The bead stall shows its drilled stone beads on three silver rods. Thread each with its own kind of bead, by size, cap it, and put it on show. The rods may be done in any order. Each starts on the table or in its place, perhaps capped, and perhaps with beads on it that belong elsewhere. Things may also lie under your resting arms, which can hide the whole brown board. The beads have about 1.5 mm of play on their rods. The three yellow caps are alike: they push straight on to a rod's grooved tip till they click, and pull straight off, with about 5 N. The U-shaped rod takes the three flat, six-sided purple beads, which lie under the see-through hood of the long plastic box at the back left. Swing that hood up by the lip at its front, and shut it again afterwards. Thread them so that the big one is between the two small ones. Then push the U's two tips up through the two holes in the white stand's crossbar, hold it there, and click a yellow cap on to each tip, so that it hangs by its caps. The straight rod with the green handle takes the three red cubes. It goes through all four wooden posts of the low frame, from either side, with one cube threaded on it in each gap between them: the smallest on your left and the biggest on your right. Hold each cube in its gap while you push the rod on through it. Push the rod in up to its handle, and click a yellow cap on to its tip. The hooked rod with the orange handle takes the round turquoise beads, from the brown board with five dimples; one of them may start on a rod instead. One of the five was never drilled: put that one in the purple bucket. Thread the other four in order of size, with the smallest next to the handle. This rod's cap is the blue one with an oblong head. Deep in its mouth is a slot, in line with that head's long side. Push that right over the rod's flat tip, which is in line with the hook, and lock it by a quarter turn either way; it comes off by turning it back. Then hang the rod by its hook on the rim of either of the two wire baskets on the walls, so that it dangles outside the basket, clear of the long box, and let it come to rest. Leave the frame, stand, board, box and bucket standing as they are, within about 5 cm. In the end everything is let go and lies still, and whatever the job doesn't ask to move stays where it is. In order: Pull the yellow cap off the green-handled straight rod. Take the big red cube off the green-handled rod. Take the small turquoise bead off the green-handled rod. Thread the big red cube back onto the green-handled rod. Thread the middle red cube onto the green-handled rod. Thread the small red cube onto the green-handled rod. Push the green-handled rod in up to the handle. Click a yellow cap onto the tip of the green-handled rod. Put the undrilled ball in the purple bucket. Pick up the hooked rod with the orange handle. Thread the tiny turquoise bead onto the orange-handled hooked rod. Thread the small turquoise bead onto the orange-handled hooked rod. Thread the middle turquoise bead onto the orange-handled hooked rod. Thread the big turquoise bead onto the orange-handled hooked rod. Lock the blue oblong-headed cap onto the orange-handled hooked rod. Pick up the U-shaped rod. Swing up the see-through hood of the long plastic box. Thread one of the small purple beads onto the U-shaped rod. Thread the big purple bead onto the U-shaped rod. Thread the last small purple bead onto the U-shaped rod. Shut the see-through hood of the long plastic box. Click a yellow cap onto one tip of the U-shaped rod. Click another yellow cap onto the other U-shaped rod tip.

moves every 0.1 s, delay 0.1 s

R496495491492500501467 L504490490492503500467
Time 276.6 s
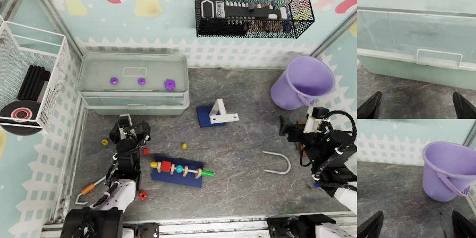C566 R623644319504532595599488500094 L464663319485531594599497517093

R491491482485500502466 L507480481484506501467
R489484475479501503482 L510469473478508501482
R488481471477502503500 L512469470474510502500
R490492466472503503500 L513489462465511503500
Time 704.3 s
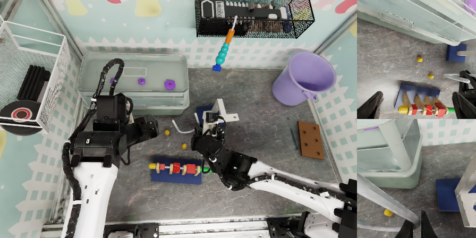C566 R530656313477547586597516517009 L481638302525584548590462520092

R505511501499503498492 L465502530532500515500
R503510501499503498492 L465501532534500517500
R503507501 L470497534536500518500
R502504500 L473493535537500518500
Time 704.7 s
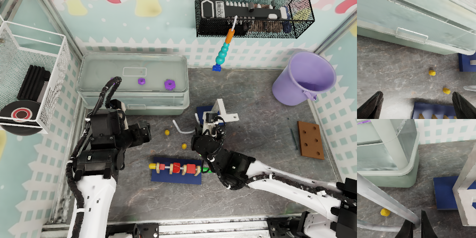C566 R531658313480548586598515514009 L472647306517576563594469512092

L479490534538500518500
L483487533540499518500
L490484530540499517500
L495479527538499516500
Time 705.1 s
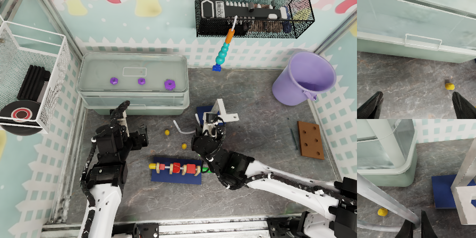C566 R532659313482548586598514513009 L468657309509562578598481504092

L498472526534498513500
L500470525529498511500
L500470522525497508500
L500473518522497507500
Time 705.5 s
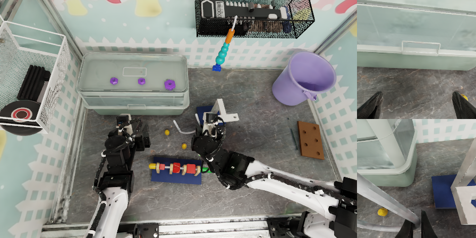C566 R532659313482548586598514513009 L469660313505545589600491499092

L500477515518497505500
L500480513516497505500
L501481512515497504500
L501483510514497504500
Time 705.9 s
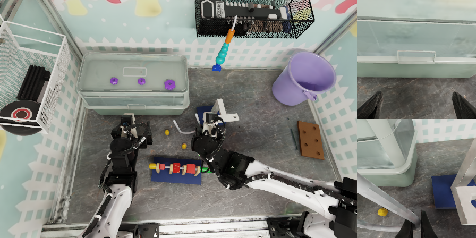C566 R532659313482548586598514513009 L471659316503536593600496499092

L499482508513497503500
L496480507511497502500
L495479506510497502500
L496481505508497501500
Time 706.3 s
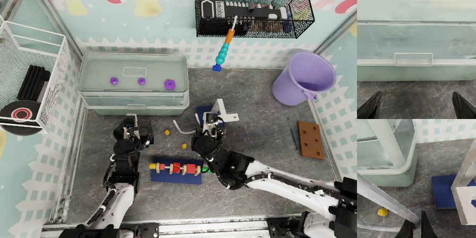C566 R532659313482548586598514513009 L472660317502532595600498498092

L496484505507497501500
L496485504507497501500
L497486504506498501500
L498490503504499501500
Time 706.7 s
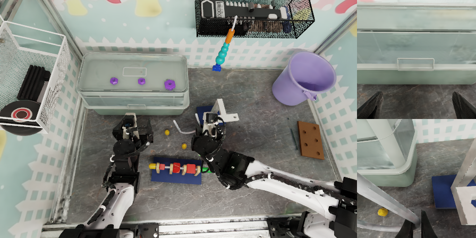C566 R532659313482548586598514513009 L471657318500528596600499500092

L499494502
L500497501
L501497501
L501498501
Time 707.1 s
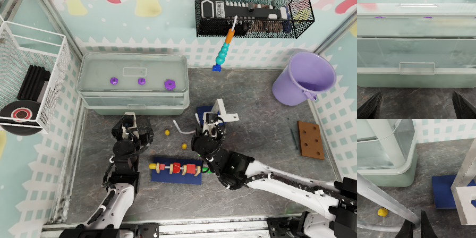C566 R532659313482548586598514513009 L470655319499526597600500501092

L501498501
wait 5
L500498512
L499499521
L499502521
L500508518498500500500
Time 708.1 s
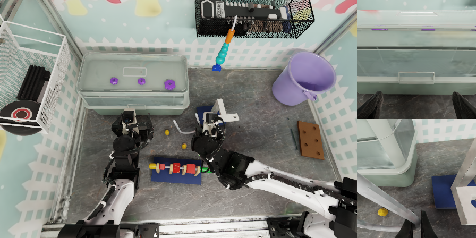C566 R532659313482548586598514513009 L471653323499524597600500501092

L500509515
L500507516
L499505514
L499505510
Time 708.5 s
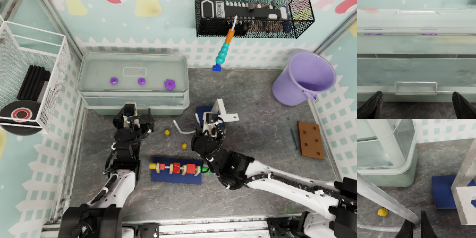C566 R532659313482548586598514513009 L471653328499525597600500501092

L499506508
L499508509
L499508510
L499508510
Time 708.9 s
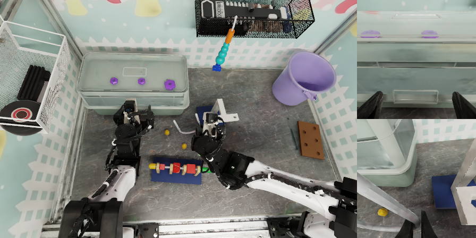C566 R532659313482548586598514513009 L471653331499524597600500501092

L498507506
L498507503
L498508501
L498509501
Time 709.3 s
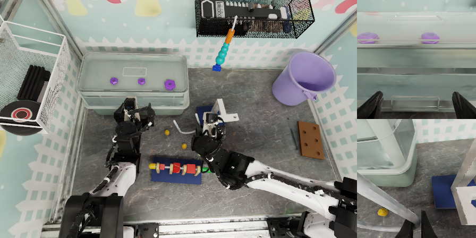C566 R532659313482548586598514513009 L471653333499524597600500501092

L498509501
L498509501
L498507501499499499495
L498503500500499499495
L499500500501500499494
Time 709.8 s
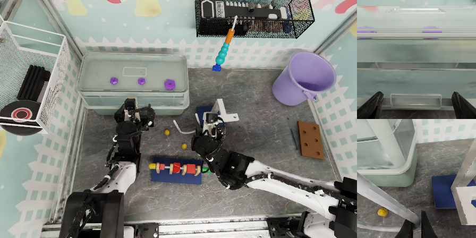C566 R532659313482548586598514513009 L471655333499526597600500501089

L499499500501500499494
L499499500501500499494
L500499500501500499494
L500499500501500500494
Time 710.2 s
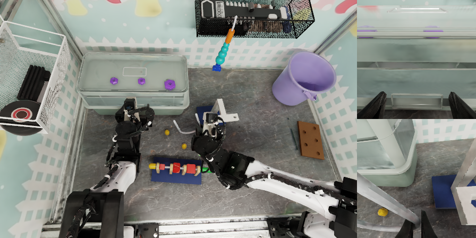C566 R532659313482548586598514513009 L470655333499526597600500501082

L500500500500500500494
L500500499500500500494
L500500499500500500494
L501501499500500500494
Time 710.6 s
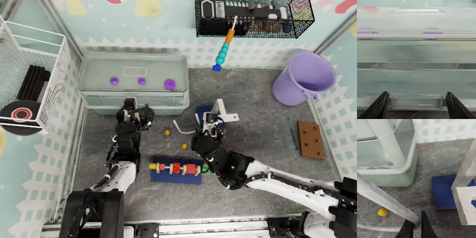C566 R532659313482548586598514513009 L470655333499525597600500501073

L500501499500500500494
L500501499499500500494
L500502499499500500494
L500502499499500500494
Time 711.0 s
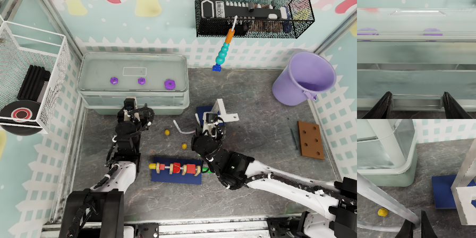C566 R532659313482548586598514513009 L470654333499524597600500501065

L501502499499500500494
L501502499499500500495
L500502499499500500495
L501502499499500500507
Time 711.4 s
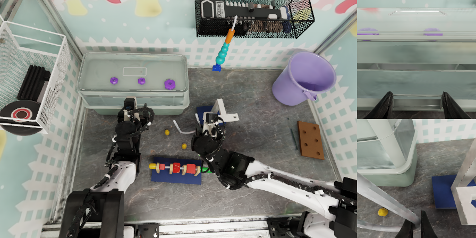C566 R532659313482548586598514513009 L470654333499524597600500501063

L501502499
L501502499
hold
L501502499
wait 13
L500485501502500500500
L500469503505500500500
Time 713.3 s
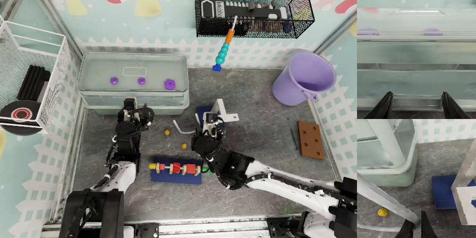C566 R532659313482548586598514513009 L470654333499524597600500501063

L500454507509500500500
L500439513513500500500
L500426521518500500500
L500429521519500500500
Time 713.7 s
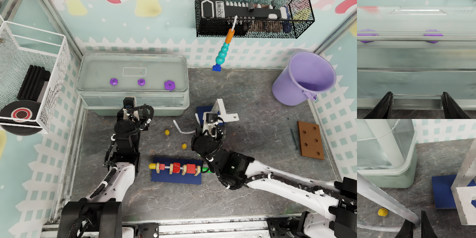C566 R532659313482548586598514513009 L470653332499529596600499501063

L500417525524500500500
L500419522525500500500
L501421520525500500500
L501424518525500500500
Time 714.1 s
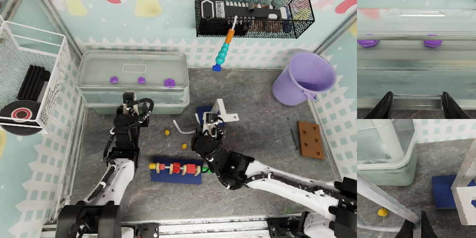C566 R532659313482548586598514513009 L470651335499531595600500501063

L500425516525500500500
L500425516525500500500
L500425516525500500500
L500428515525500500500
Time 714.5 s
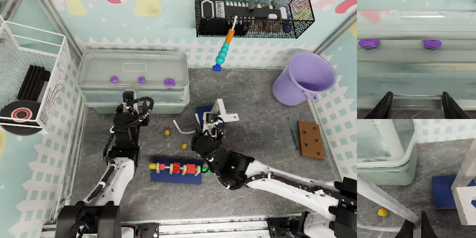C566 R532659313482548586598514513009 L470649336499530595600500501063

L500422520527500500500
L500421524526500500500
L500424530522500500500
L500434532515500500500
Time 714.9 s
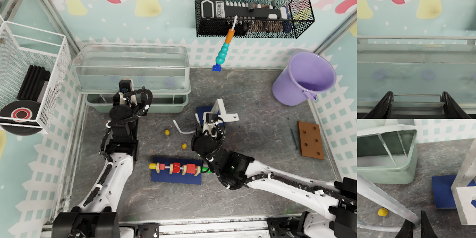C566 R532659313482548586598514513009 L470632341499515599600499501063

L501450535503500500500
L501465538492501500500
L501481533488500500500
L501495526487500500500
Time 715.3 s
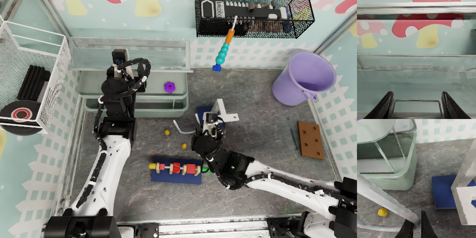C566 R532659313482548586598514513009 L470613351499508600600499501062

L500542521477500500507
L500578519471501500500
L500500500500500500500
L500500500500500500507
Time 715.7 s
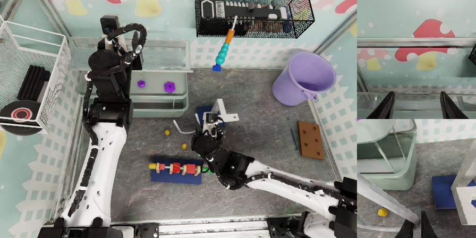C566 R532659313482548586598514513009 L470591355498500600600499502058

L500497500
L500512504497500500500
L500531509492500500507
L501542512489500500500
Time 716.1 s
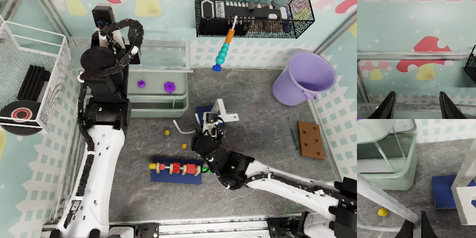C566 R532659313482548586598514513009 L470580352498490599600499502055

L501543512489500500500
L501543512489500500507
L501542512489500500500
L501540511489500500500
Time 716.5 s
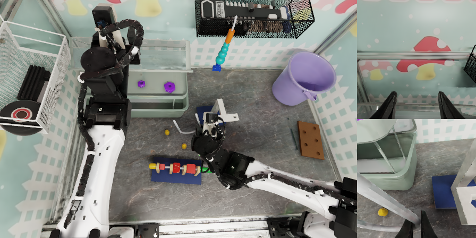C566 R532659313482548586598514513009 L470581352498490600600499502052

L500534510491500500500
L500522505494500500500
L500507501
L500497499
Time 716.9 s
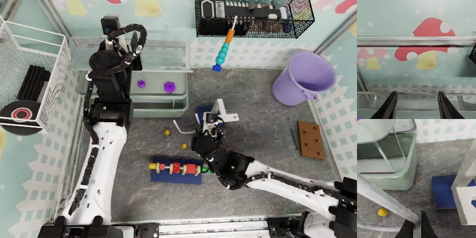C566 R532659313482548586598514513009 L470591355498500600600499502051

L500494499
L500494499
L501494484
L501493469
L500492470
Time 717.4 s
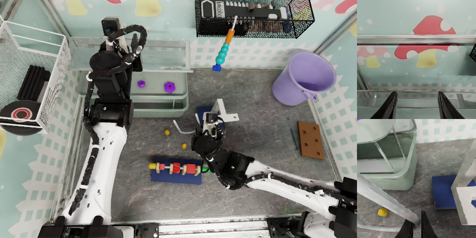C566 R532659313482548586598514513009 L470593354498502600600499502051

L499482465501499500500
L499481463499499500500
L495502464489497499500
L489517468481496499500
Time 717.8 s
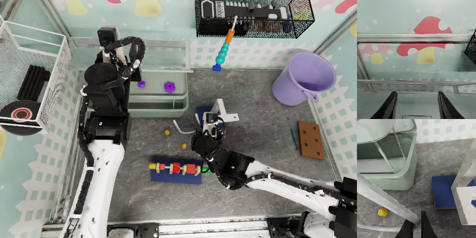C566 R532659313482548586598514513009 L470591344498503600600499502051

L485534477477495499500
L482544482476495499500
L481538484480495499500
L479535486483495499500
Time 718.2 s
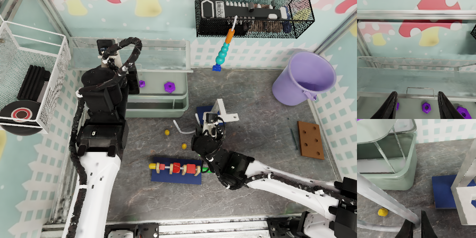C566 R532659313482548586598514513009 L467601338496524597600498505051

L480536487484496499500
L480539489484496499500
L486532491487498499500
L488536494486498499506
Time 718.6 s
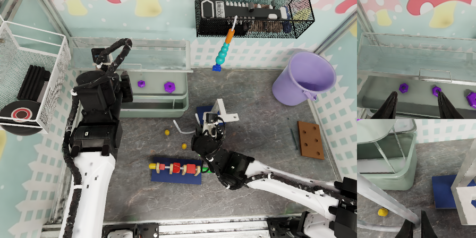C566 R532659313482548586598514513009 L461611335491538592599498511051

L487542497484499499500
L483549499482498499500
L483550501480497499500
L486542501482498499500
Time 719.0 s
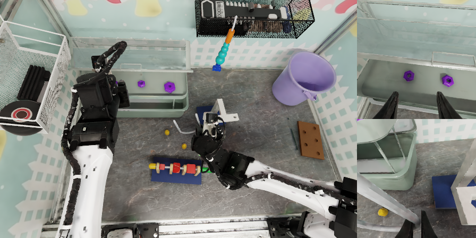C566 R532659313482548586598514513009 L457623334489552584599499514048

L489530502484498499500
L490516502489499500500
L492510504492499500500
L493509505494499500500
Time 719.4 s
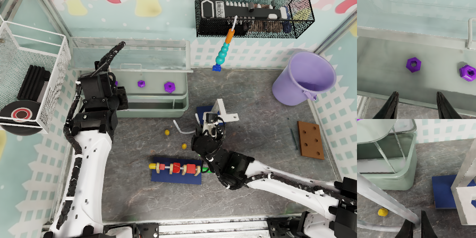C566 R532659313482548586598514513009 L454634335488565575599499516048

L494509506495499501500
L494507506496499501500
L494505506496499501500
L494502507497499501500
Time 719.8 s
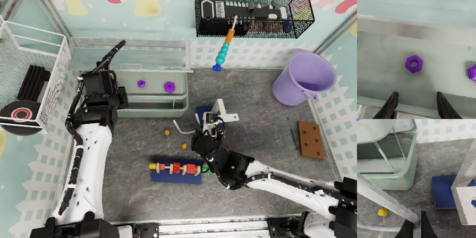C566 R532659313482548586598514513009 L453639336489570570599499517048

L494502507497499501500
L494503506497499501500
L494502504
L494500502
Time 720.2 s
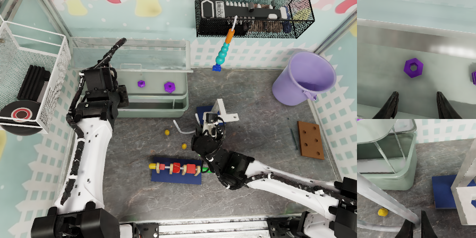C566 R532659313482548586598514513009 L453640338489572568599500517048

L494498501
L494497501
L494497501
L494497501
L495497501
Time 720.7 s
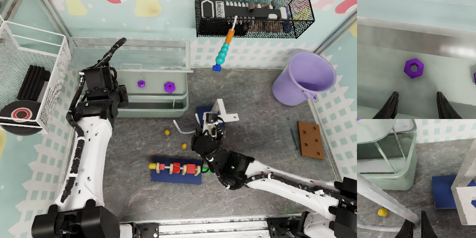C566 R532659313482548586598514513009 L453641339489573568599500517048

L497499501
hold
hold
hold
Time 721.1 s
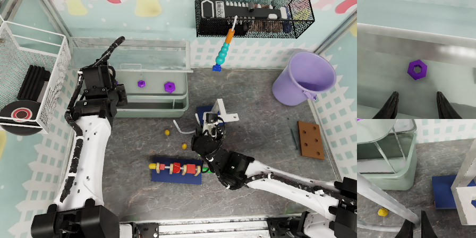C566 R532659313482548586598514513009 L452640339488573567598500518048

hold
hold
L499496506502504499505
L498494512504508499500
L498492517506512499500
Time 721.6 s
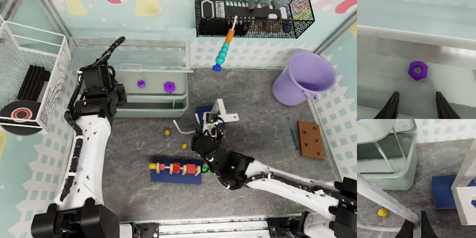C566 R532659313482548586598514513009 L451640339488573568599501517045

L500492518507513499500
L504492517507512499500
L506494516506510498500
L507496514505508498514
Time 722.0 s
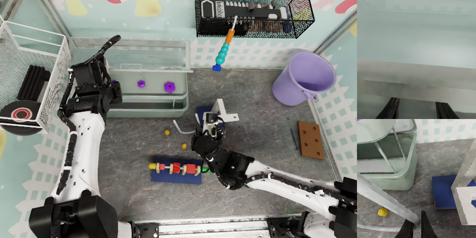C566 R532659313482548586598514513009 L449640343493571570600501508044

L506498513504506498500
L505500512504504499494
L504500511504503499486
L504500511504502499492
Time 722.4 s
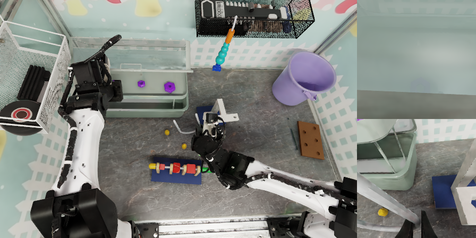C566 R532659313482548586598514513009 L449641345497570571600500505048

L504498509504502499500
L505498507503502499500
L505498505502502499500
L505498505502502498500
